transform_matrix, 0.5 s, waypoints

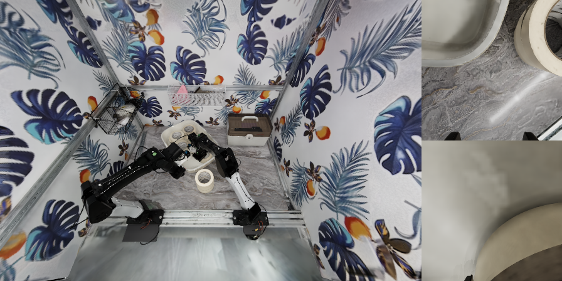R 383 6 26, 2 4 -100, 80 -60 0, 24. L 200 103 186, 21 -21 -95, -67 -74 2, 46. Camera -152 -79 891, 64 1 -77, 1 -100 0
right matrix: 0.598 0.801 0.025 0.383 0.800 -0.599 0.040 0.006 0.046 -0.004 -0.999 0.026; gripper: 0.024
left matrix: 0.714 -0.667 0.214 0.200 -0.632 -0.745 -0.213 0.103 0.301 0.017 -0.953 0.186; gripper: 0.046

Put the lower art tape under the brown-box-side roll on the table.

right matrix: 0.598 0.801 0.037 0.385 0.799 -0.599 0.046 0.007 0.058 0.002 -0.998 0.057; gripper: 0.000
left matrix: 0.712 -0.668 0.214 0.200 -0.634 -0.744 -0.213 0.103 0.301 0.016 -0.953 0.186
